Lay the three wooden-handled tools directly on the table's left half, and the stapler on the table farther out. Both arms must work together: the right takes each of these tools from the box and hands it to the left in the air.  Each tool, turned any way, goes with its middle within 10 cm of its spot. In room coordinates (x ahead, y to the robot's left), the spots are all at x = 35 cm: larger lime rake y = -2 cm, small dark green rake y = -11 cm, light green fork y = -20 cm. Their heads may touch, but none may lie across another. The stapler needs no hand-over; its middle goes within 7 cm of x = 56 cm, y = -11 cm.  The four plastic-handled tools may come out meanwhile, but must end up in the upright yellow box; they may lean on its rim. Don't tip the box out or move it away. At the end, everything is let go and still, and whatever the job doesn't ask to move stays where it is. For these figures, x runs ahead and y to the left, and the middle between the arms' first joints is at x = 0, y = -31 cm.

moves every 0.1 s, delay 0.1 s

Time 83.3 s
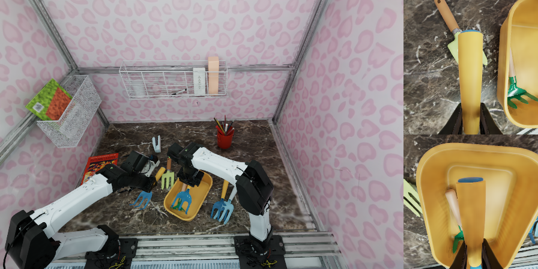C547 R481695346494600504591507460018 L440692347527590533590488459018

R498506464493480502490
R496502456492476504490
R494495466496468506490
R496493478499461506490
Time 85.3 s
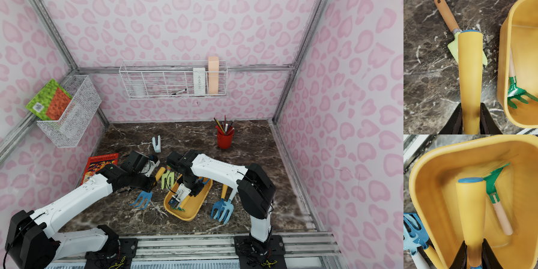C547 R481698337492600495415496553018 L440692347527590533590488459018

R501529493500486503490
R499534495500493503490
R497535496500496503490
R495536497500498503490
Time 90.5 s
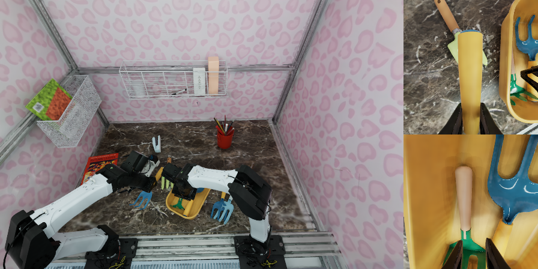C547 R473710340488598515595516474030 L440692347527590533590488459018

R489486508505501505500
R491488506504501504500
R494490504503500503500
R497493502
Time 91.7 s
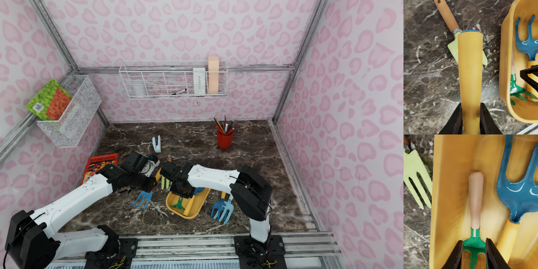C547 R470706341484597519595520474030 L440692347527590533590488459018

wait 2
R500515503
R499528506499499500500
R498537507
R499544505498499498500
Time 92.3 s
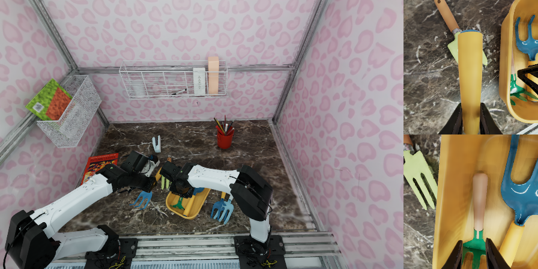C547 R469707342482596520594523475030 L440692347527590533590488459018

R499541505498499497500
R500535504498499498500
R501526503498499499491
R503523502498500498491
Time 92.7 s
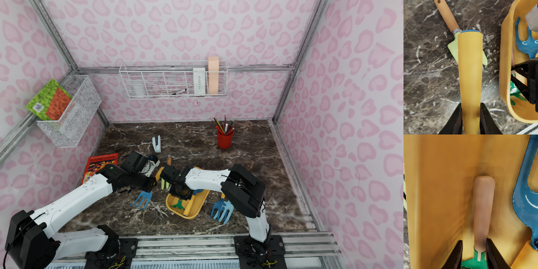C547 R468715343482596520595522476028 L440692347527590533590488459018

R504520501497500498495
R504520500497500498500
R504519499497500498478
R504518499497500498478
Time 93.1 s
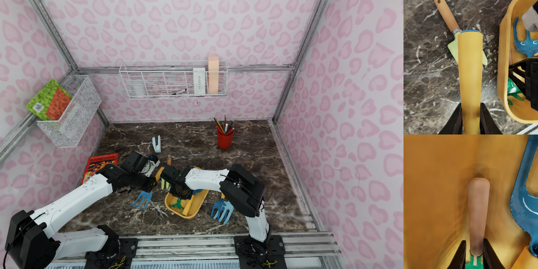C547 R467717344482596520594523476014 L440692347527590533590488459018

R504517499497500498486
R505517498497500497487
R505517498497500497487
R507507496497500497490
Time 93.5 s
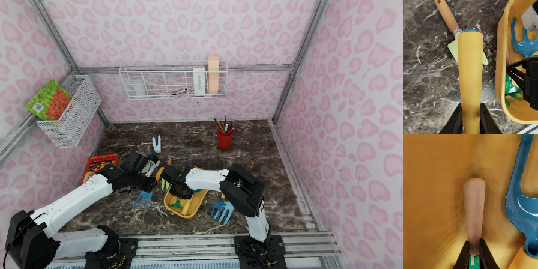C547 R467716345481596520594523476013 L440692347527590533590488459018

R509497494497499497490
R509481493497499496490
R509465494497499497490
R507449494498500497490
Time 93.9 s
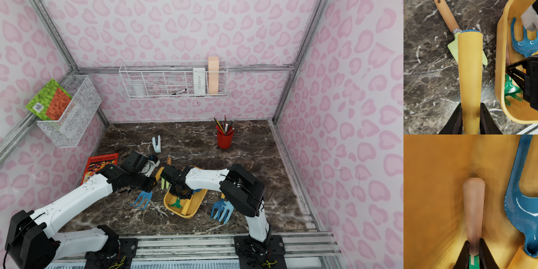C547 R468716344484597519595521476012 L440692347527590533590488459018

R504437497499500500488
R504447496
R507465494
R510482493
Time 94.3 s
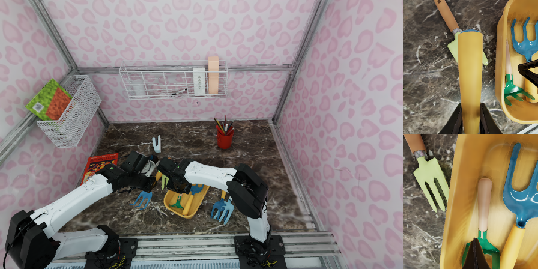C547 R467703345482596519595522476000 L440692347527590533590488459018

R500500500500500500500
R500500500500500500500
hold
R502499499
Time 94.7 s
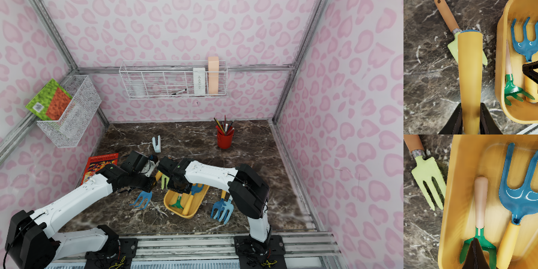C547 R467703344483597519595521476000 L440692347527590533590488459018

R503498498
R503498498
R516504492498502495500
R529510486496504491500
R535512484496505489500
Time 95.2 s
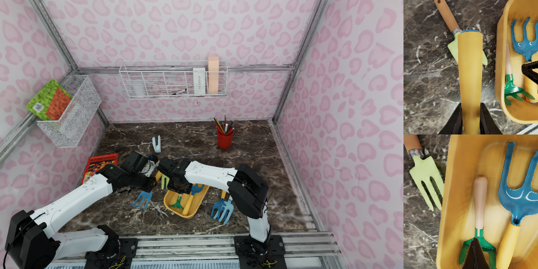C547 R469706343486598517595518475000 L440692347527590533590488459018

R540508483496507487500
R541504484498508487500
R540501485499508488500
R540499483499507489500
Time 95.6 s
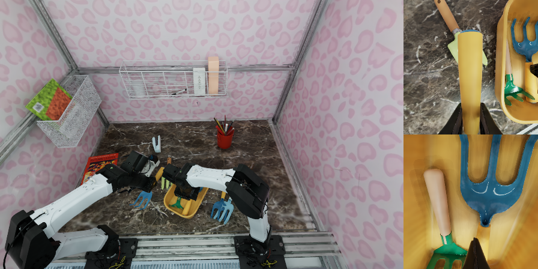C547 R479712339498599512595505471000 L440692347527590533590488459018

R538497483500506491500
R532493484501504494500
R527490486501503496500
R521488488502502498500
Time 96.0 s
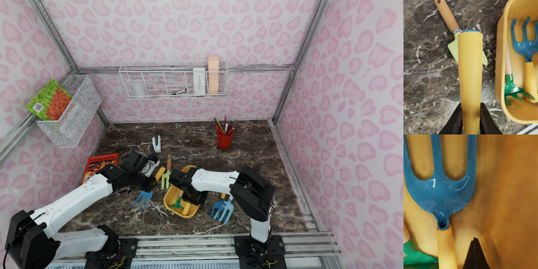C547 R490714334507599510594497466000 L440692347527590533590488459018

R521489487502502498500
R517490489502501498500
R511491493
R495486504504499501514
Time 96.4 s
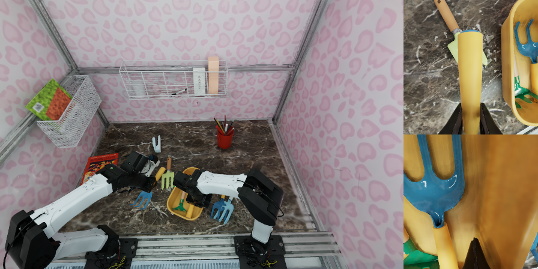C547 R493714331507599510594497465000 L440692347527590533590488459018

R483481513505497505506
R480479515506496506500
R473482517507495507507
R473489515507495507512
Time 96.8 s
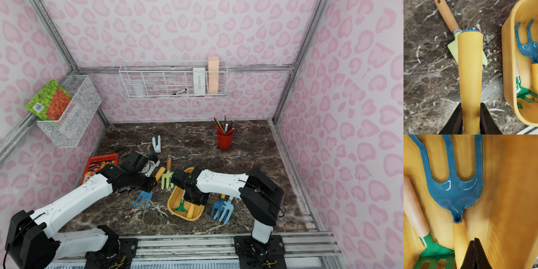C547 R488710334501599513594503467005 L440692347527590533590488459018

R473492514506495507507
R478492512506496506500
R479491510506496506517
R480492508505496506517
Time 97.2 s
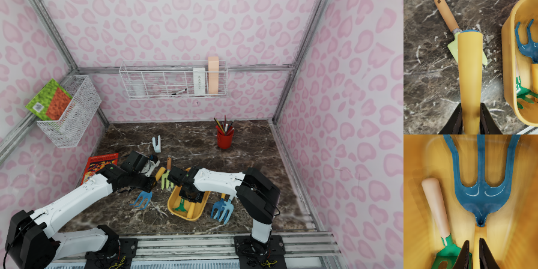C547 R482710337495598517595510471018 L440692347527590533590488459018

R481493507505496505509
R482493506504497505500
R483492505504497504500
R483492505504497504500
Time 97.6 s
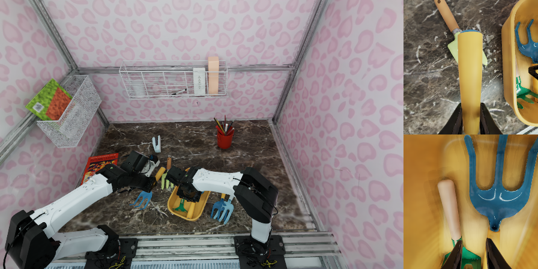C547 R478711339490598519595515473031 L440692347527590533590488459018

R484492505504497504500
R485492504504497504500
R488492503503498504500
R490491502503498503500
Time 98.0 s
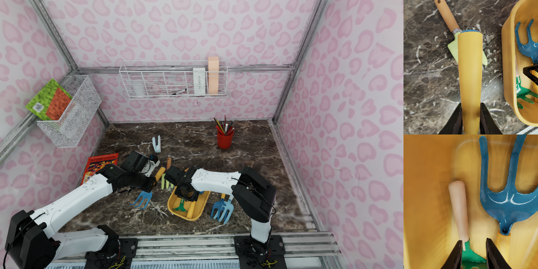C547 R476711340488597521595517475031 L440692347527590533590488459018

R492492501502499502500
R493492500
R494492500
R494492500
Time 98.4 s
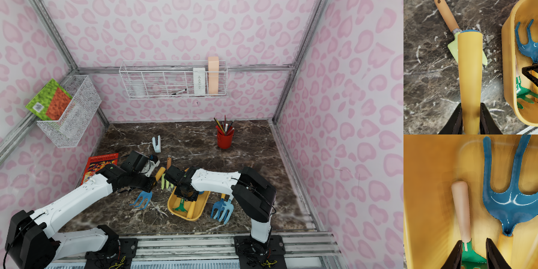C547 R475711340487597521595518475031 L440692347527590533590488459018

R496493500
R498495500
R500497501
R500497501
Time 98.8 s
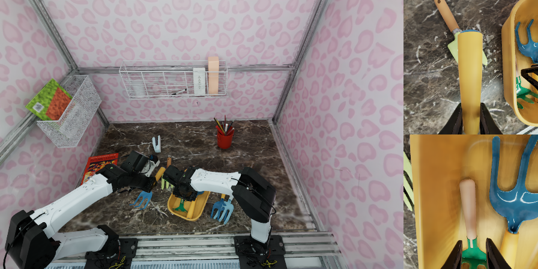C547 R473709340485596522595520477031 L440692347527590533590488459018

R501498501
R501499501
R501499500
hold
hold
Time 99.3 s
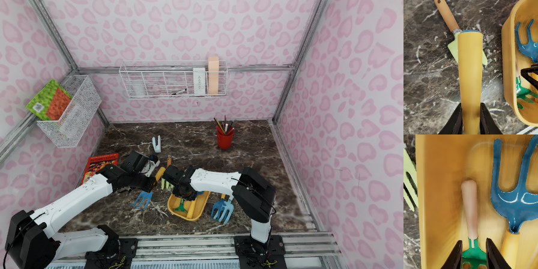C547 R473709341485596523595520477031 L440692347527590533590488459018

R500506501500497499500
R498513503501495499500
R498512503501495499500
R499518503501494498500
R500521502500494497500
R501523502500494497500
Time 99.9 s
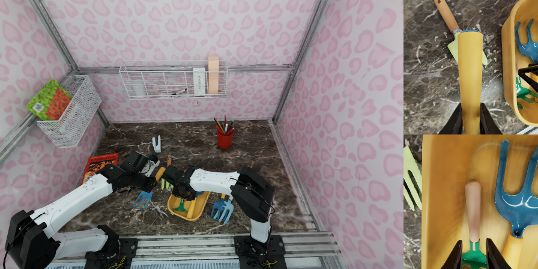C547 R472711341484596523596520482031 L440692347527590533590488459018

R502520502500496497500
R503518502500497498500
R502517502
R503519502
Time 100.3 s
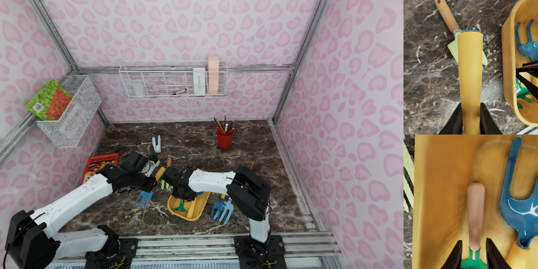C547 R471714342484596523597519485031 L440692347527590533590488459018

R503518501
R504517501499499498492
R503515501499499498492
R504514501499500498495
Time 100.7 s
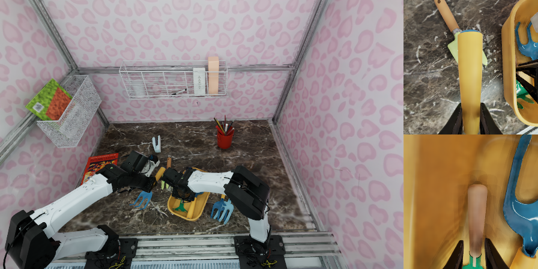C547 R471716342484596523597519486023 L440692347527590533590488459018

R505513500
R505512500
R505511500
R505511500
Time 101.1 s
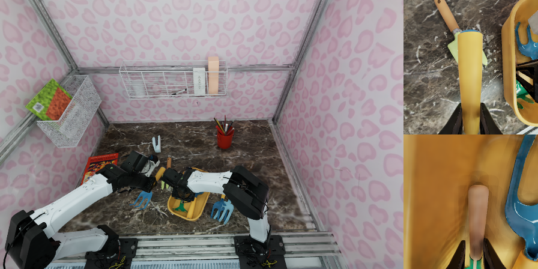C547 R471716342485596523597519486023 L440692347527590533590488459018

R505510499
R503506500
R501502501
R501502501
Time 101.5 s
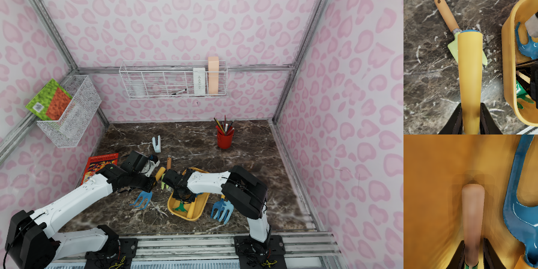C547 R472718342486596523597518486023 L440692347527590533590488459018

R501502501
R501502500
R502502500
R502502499
R502502499
R502502499
R502502499
R502502499
R501502499499500500477
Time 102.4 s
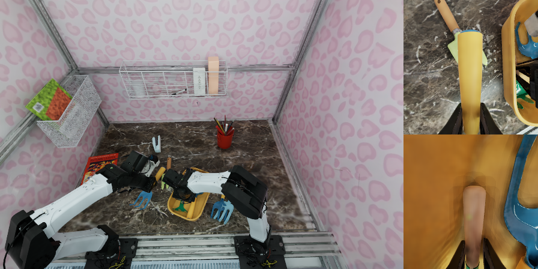C547 R471718342485596523597518486023 L440692347527590533590488459018

R502502499499500500477
R501501499499499500484
R501501499499499500485
R501501499499500500485
